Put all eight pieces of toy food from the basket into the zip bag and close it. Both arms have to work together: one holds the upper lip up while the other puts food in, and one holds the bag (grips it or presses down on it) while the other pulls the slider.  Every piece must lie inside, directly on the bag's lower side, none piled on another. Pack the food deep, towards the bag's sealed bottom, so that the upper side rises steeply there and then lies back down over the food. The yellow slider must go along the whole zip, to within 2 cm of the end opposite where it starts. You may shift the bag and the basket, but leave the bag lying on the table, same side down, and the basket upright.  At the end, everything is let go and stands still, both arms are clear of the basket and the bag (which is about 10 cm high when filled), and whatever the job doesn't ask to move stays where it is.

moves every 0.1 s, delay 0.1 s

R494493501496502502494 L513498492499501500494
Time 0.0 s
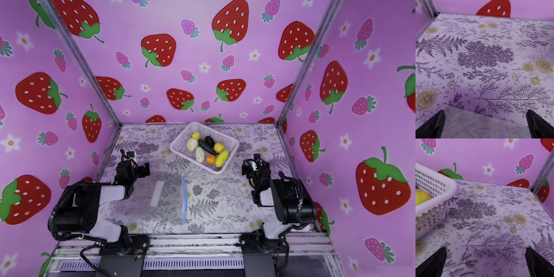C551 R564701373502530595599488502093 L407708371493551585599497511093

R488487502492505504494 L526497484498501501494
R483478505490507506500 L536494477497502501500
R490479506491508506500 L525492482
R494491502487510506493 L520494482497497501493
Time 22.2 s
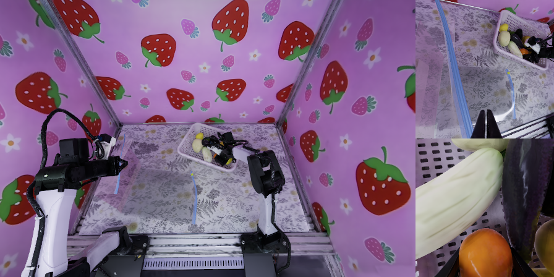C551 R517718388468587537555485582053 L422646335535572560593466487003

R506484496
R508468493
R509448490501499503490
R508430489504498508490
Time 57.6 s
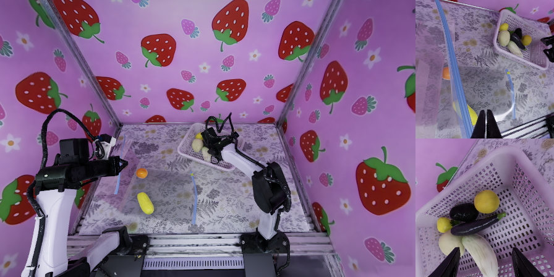C551 R520687385518575563562541433061 L422647335535572560593465488003

R504495500502502500500
R504495500
R503496500
R503496500
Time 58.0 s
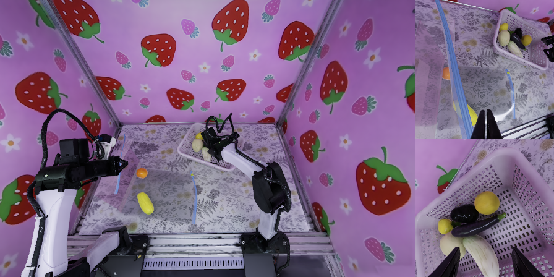C551 R521686385519574564561542433061 L422647335535572560593465488003

R502497500
R502499500
hold
hold
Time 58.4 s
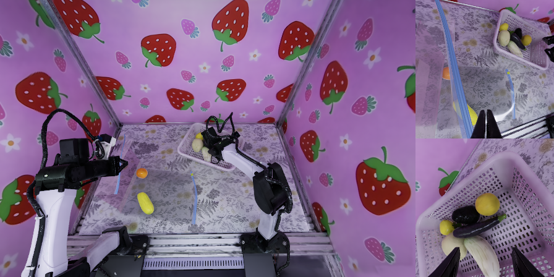C551 R521685385519574565560543433061 L422647335535572560593465488003

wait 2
R502510507500500500505
R504519514500500500505
R505527520500499500507
R506535524
R503543525498498498506
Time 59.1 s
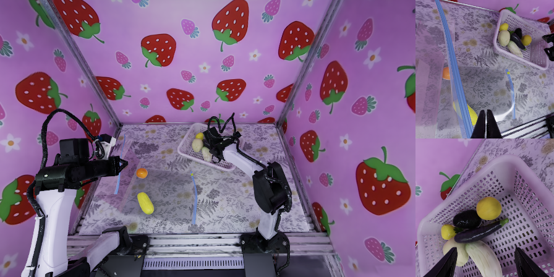C551 R524688389520572567558546433070 L422647335535572560593465488003

R501545525497497499500
R499543525497496500505
R500541525497496500500
R500540526498496501500
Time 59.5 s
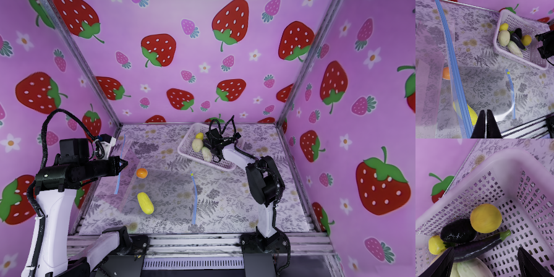C551 R526698396522572566559544432076 L422647335535572560593465488003

R500539527498495501500
R499536529499495501500
R498534531499496502500
R497531533500496502500
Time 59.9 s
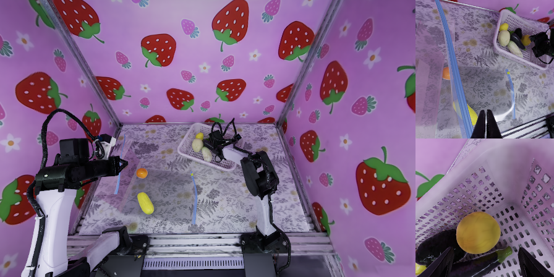C551 R529709402523573564559542431076 L422647335535572560593465488003

R497530534500496502500
R497524524500496502500
R496518515499496502500
R494511508499496502500
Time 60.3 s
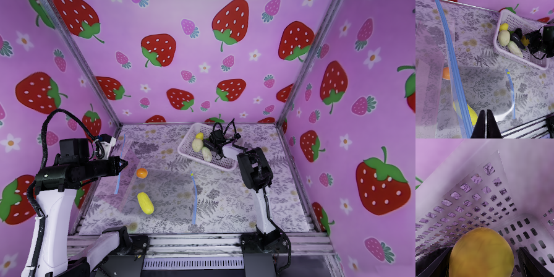C551 R530715409523572565559544432076 L422647335535572560593465488003

R493509506498496501500
R493510505498496501460
R494510505498496501460
R495511503498497501460
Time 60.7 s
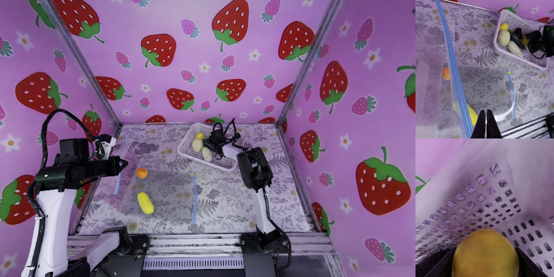C551 R529714410521572566559544433065 L422647335535572560593465488003

R497510502498497501460
R497509500498498501460
R498509498497499501460
R497493489
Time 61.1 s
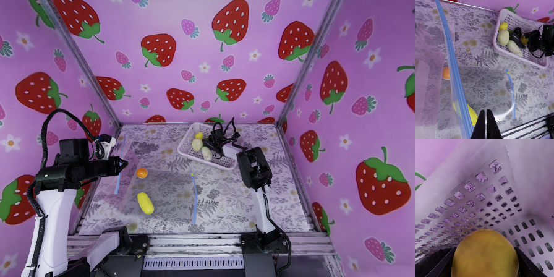C551 R529715412520572567560545434065 L422647335535572560593465488003

R495477482497499500490
R491457477498495499490
R489438475499492499490
R484419478503486498490
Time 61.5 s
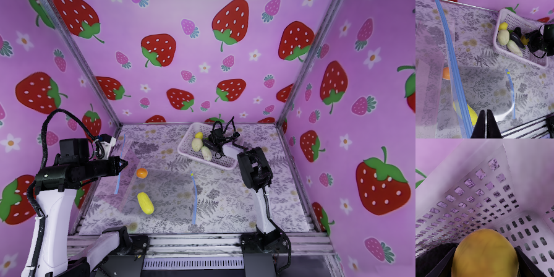C551 R527711408517574565563542435065 L422647335535572560593465488003

R489431485504489499490
R488429489505487498490
R492449492504491498490
R495459494504494498490
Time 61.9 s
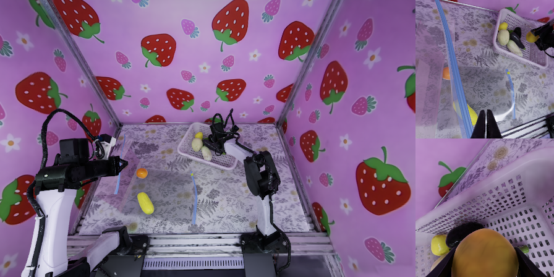C551 R523697406509574567571543444065 L422647335535572560593465488003

R498465495505497499490
R499468497505499500490
R499467498506500501490
R500466499507500501490
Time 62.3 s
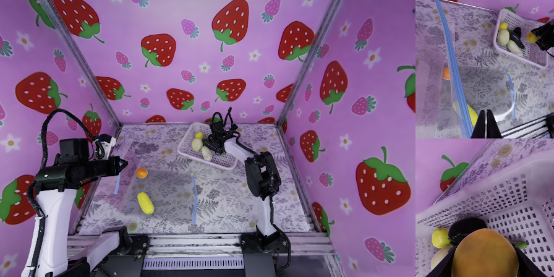C551 R522696404508575566573540445065 L422647335535572560593465488003

R500467500507500501490
R500475501506501501490
R501488501503501500490
R502500501
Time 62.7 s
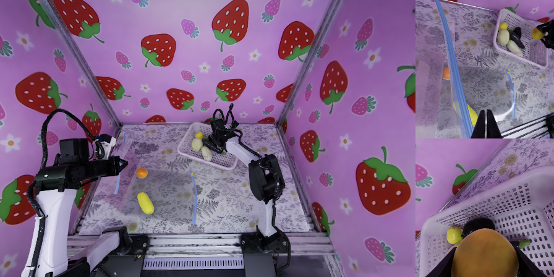C551 R521687404505571570573546449065 L422647335535572560593465488003

R503505501
R503504501
R502505500
R502505500
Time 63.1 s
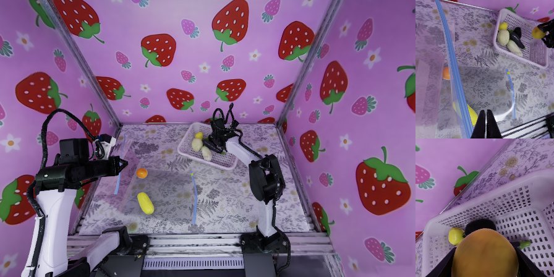C551 R522687405506570571573545448065 L422647335535572560593465488003

R501505500
R501505500
R501505500
R501505500
R500504500
R487502493500498499490
R474498487500496499490
R462496481500493499490
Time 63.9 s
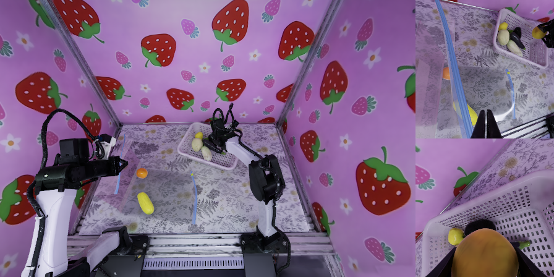C551 R519686404506570571574545449065 L422647335535572560593465488003

R470496484500495499490
R473493484501496500490
R473489484502496500490
R468486481502496500490
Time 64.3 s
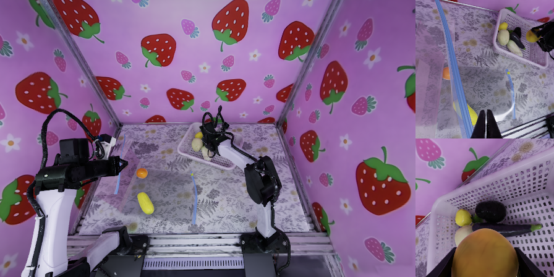C551 R508687398502570571578543455065 L422647335535572560593465488003

R474486485502497500490
R472483485503496501490
R472483485503495501490
R467483482503494501490
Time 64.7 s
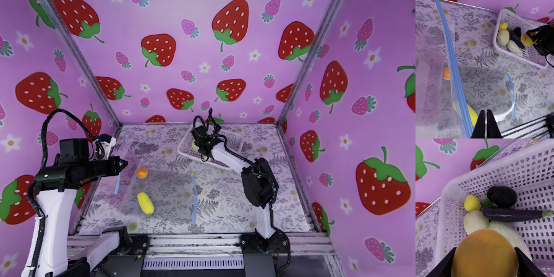C551 R498686393498570571582542461065 L422647335535572560593465488003

R474484486503496501490
R471485485504494501490
R471488485504493500490
R465489482504491500490
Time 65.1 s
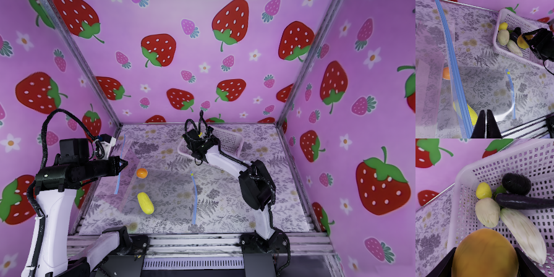C551 R488684387493569572585542468065 L422647335535572560593465488003

R472490487503493500490
R469492487504491500490
R468495488505489500490
R463500485505486499490
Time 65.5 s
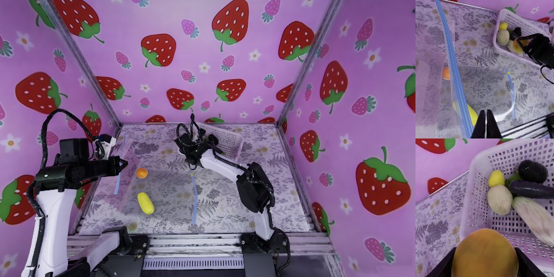C551 R479682382487567573588542477065 L422647335535572560593465488003

R458505482505483498490
R456512479505480497490
R464515483504483497490
R464519482503481497490
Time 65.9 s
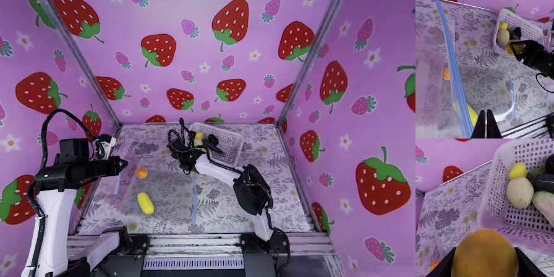C551 R469682376478564574591540492065 L422647335535572560593465488003

R461519481503479497490
R464516483503481498490
R461517480503480498490
R459518479503478498490
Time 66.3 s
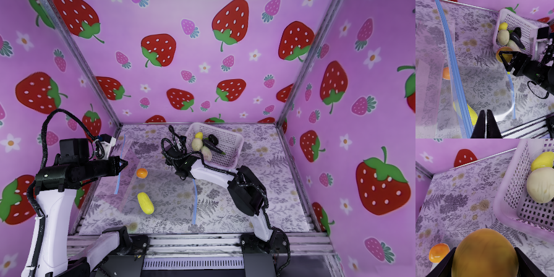C551 R458686371468563571593536511065 L422647335535572560593465488003

R464516481502481499490
R462518479503479499490
R460517477503478499490
R464515480503480499490
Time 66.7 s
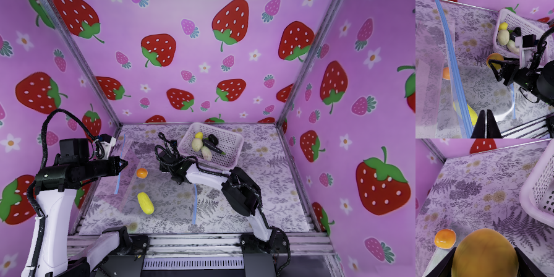C551 R448690366458562566590532528065 L422647335535572560593465488003

R461516477503479499490
R458513477503478499490
R461507480503480501490
R457504479504479502490
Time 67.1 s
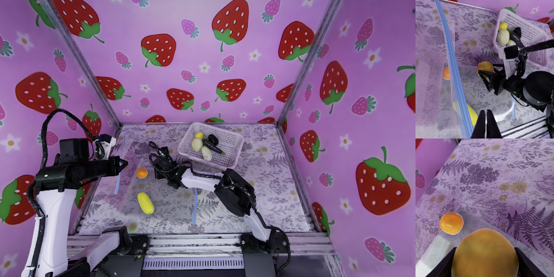C551 R441697360451564560587527542065 L422647335535572560593465488003

R455502478505477502490
R458500481504480503490
R457503478504479502490
R456504476504477502490
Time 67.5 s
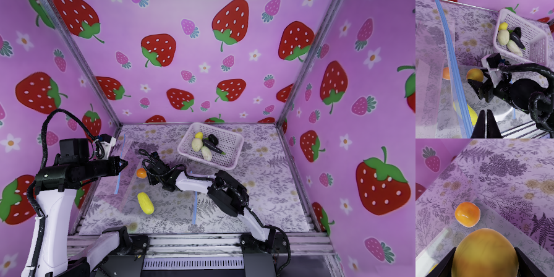C551 R431701355443563552579524557065 L422647335535572560593465488003

R460502479504480502490
R458504477504478502490
R457505475504477501490
R462503478503479501490
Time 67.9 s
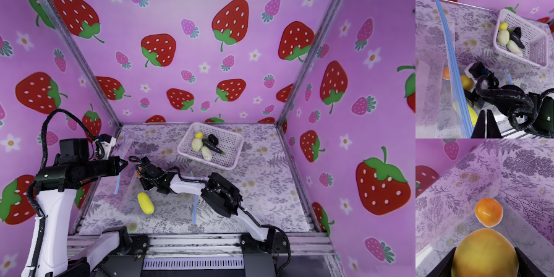C551 R419704349435562543567519572065 L422647335535572560593465488003

R462511480502481500490
R462518482501483500490
R463520485500485500490
R475525486499489499490
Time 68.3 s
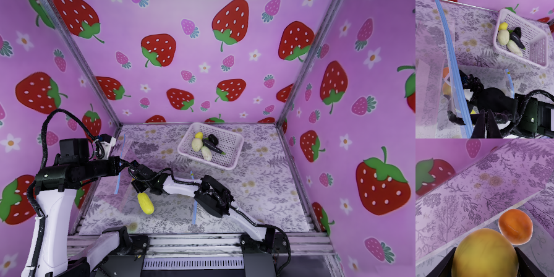C551 R408708347430561536556516581065 L422647335535572560593466488003

R485526488498492499490
R489519488498493501490
R490513490499494502490
R490507491499495503490
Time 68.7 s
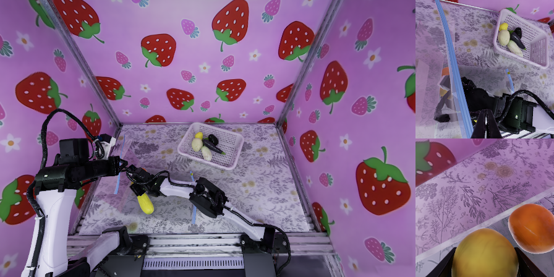C551 R406714346430563534554515583065 L422647335534572560593466488003

R491508492499495503490
R492507492498495502490
R493507491498496502490
R493507491498496502517
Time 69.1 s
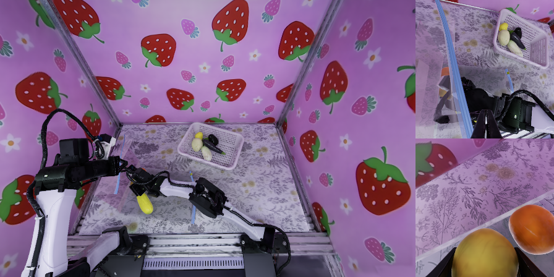C551 R405714346429562534553515583065 L422647335534572560593466488003

R494507491498496502517
R495507492498496501515
R496503494499497501500
R496495498
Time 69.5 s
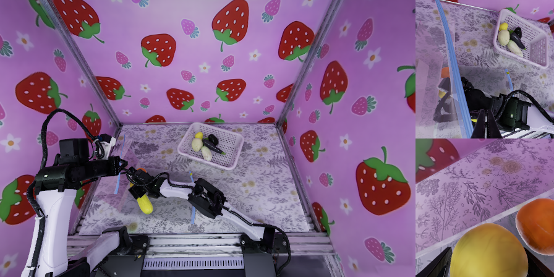C551 R404718344429563531551517584080 L422647335534572560593466488003

R497494500
R506473497
R515452494
R533438490
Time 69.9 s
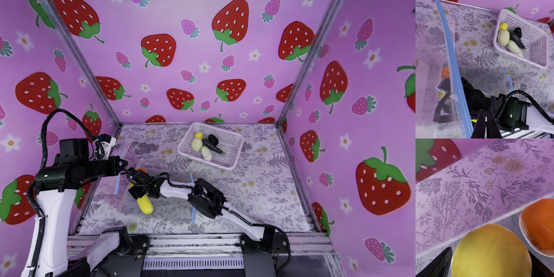C551 R405718343429564529550517585080 L422646335535572560593466488003

R546426489
R535436494502501503500
R538443496502501504500
R546455495
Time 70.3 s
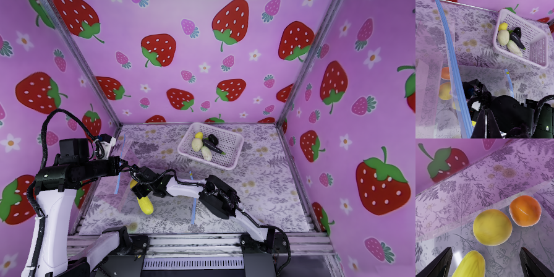C551 R415698338426561529548518586080 L422646335535572560593465488003

R544476495
R527476502
R511480506
R509490504
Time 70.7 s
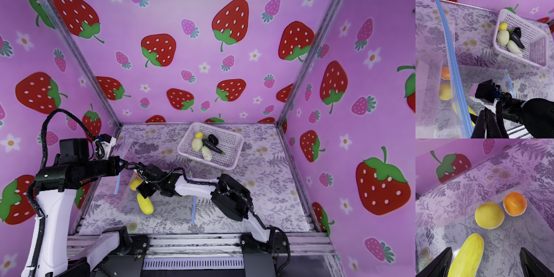C551 R423694336427562528548518586080 L422646335535572560593465488003

R509492504
R509491504
R509491504
R507490503
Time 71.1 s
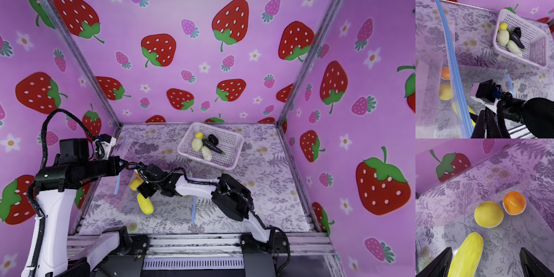C551 R424694337427562529549518586080 L422646335535572560593465488003

R504493502
R502499500
R502505500
R502506500
